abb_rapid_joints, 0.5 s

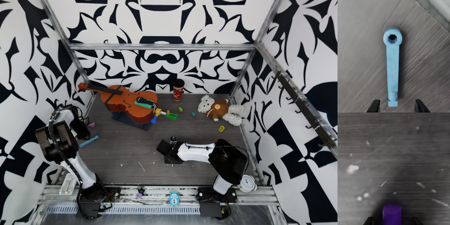R joints 57 95 49 -34 13 56, 193 -74 15, 28 2 -96, 0 -100 -2, 35. L joints 27 109 80 -59 1 -99, 316 464 60, 1 0 -100, 80 60 1, 33. Camera -137 -39 897, 61 -1 -79, 0 -100 1
T_ROB_R: MoveAbsJ [57.3,95.0,49.1,-34.2,13.2,55.8], vmax, fine, tool0;
T_ROB_R: g_MoveTo 34.9;
T_ROB_L: MoveAbsJ [27.4,109.1,79.8,-58.8,1.1,-99.4], vmax, fine, tool0;
T_ROB_L: g_MoveTo 32.6;

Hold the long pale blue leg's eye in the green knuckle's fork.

T_ROB_R: MoveAbsJ [58.1,90.9,52.9,-42.5,13.1,56.8], vmax, fine, tool0;
T_ROB_R: g_MoveTo 35.0;
T_ROB_L: g_MoveTo 33.0;
